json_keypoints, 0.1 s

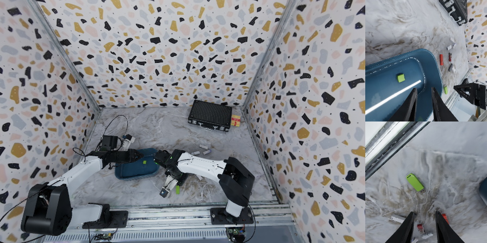R 162 -40 74, 1 -1 -100, 58 82 0, 33. L 280 161 111, 32 -69 -65, -19 -72 67, 27. Camera -102 -52 880, 63 -3 -78, -3 -100 1
{"right": {"points": [160.1, -39.0, 193.9, 146.6, -61.8, 73.9, 177.1, -18.8, 73.9]}, "left": {"points": [242.2, 244.1, 188.3, 275.8, 144.3, 126.2, 284.7, 177.7, 94.8]}}

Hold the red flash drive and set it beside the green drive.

{"right": {"points": [197.5, -45.4, 197.1, 171.8, -57.4, 77.4, 222.0, -37.7, 76.8]}, "left": {"points": [242.6, 246.8, 211.5, 283.3, 145.1, 157.0, 281.5, 174.9, 120.5]}}
